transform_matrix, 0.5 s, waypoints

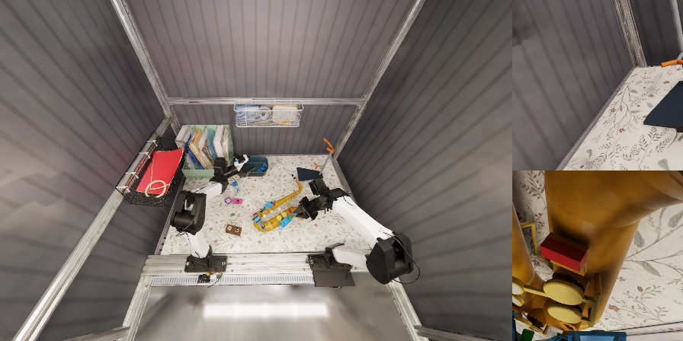R 200 -154 142, 4 55 -83, -74 -54 -40, 15. L 454 80 258, 51 -86 -3, -82 -48 -33, 62. Camera -125 54 897, 63 0 -77, -1 -100 -1
right matrix: 0.671 -0.741 0.038 0.200 -0.631 -0.543 0.555 -0.154 -0.390 -0.396 -0.831 0.142; gripper: 0.015
left matrix: -0.269 -0.816 0.511 0.454 -0.189 -0.476 -0.859 0.080 0.945 -0.327 -0.026 0.258; gripper: 0.062

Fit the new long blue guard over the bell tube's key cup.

right matrix: 0.878 -0.472 0.078 0.220 -0.405 -0.649 0.644 -0.134 -0.253 -0.597 -0.761 0.167; gripper: 0.000
left matrix: -0.534 -0.767 0.356 0.371 -0.140 -0.335 -0.932 0.093 0.834 -0.547 0.071 0.258; gripper: 0.064
